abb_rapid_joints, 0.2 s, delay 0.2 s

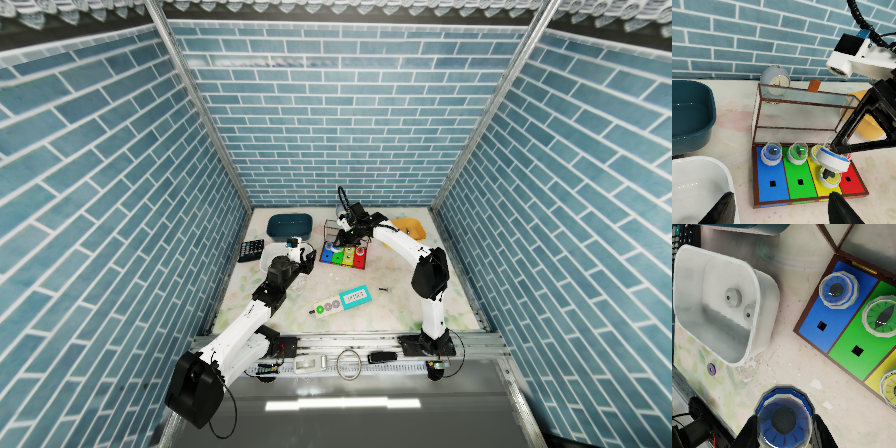R joints 35 119 109 -53 -26 25, 367 41 164, 8 60 -80, 29 -78 -55, 30. L joints -23 53 27 11 3 -15, 307 162 211, 86 -43 -27, -37 -89 26, 54. Camera -107 61 891, 63 -1 -77, -1 -100 1
T_ROB_R: MoveAbsJ [34.8,118.9,108.7,-53.0,-26.2,25.1], vmax, fine, tool0;
T_ROB_R: g_MoveTo 30.5;
T_ROB_L: MoveAbsJ [-23.4,53.1,26.7,10.9,3.3,-14.9], vmax, fine, tool0;
T_ROB_L: g_MoveTo 54.5;

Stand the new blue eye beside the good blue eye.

T_ROB_R: MoveAbsJ [42.0,122.6,108.4,-43.7,-6.6,15.3], vmax, fine, tool0;
T_ROB_R: g_MoveTo 19.5;
T_ROB_L: MoveAbsJ [-23.3,53.1,26.7,10.9,3.3,-14.9], vmax, fine, tool0;
T_ROB_L: g_MoveTo 55.5;
